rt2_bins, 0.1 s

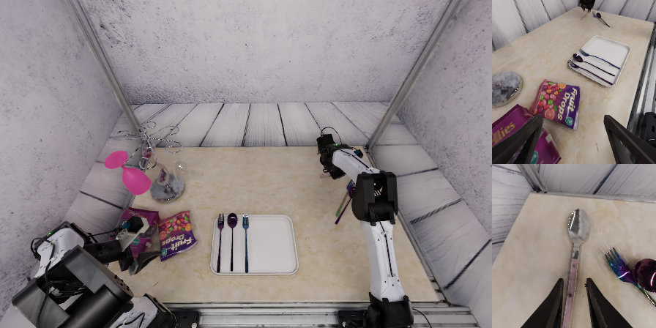R 561 -362 43, 30 -58 -76, -95 -27 -16, 32. L 199 355 151, 46 -68 -57, -82 -57 0, 83. Camera -60 63 800, 66 0 -75, 0 -100 -1

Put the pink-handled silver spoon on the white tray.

0 129 127 126 128 128 128 168 128 128 128 128 128 128 26
